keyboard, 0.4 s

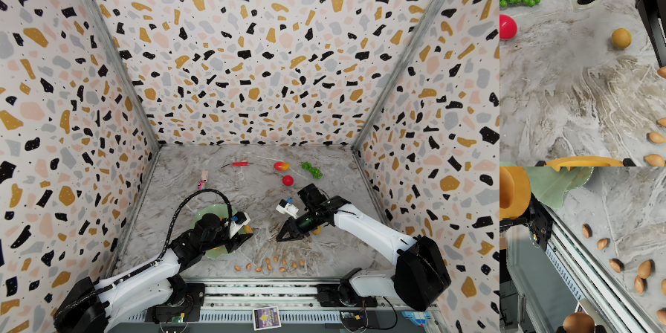R 119 731 288, -75 61 -25, 56 79 26, 16. L -4 732 318, 80 43 42, 46 0 -89, 44. Camera 876, 1 76 65, 100 -1 0

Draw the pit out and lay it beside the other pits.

R> a47 f49 s21 i11 e7 l17 x2 L> a68 f6 w21 k9 q9 j16 x2
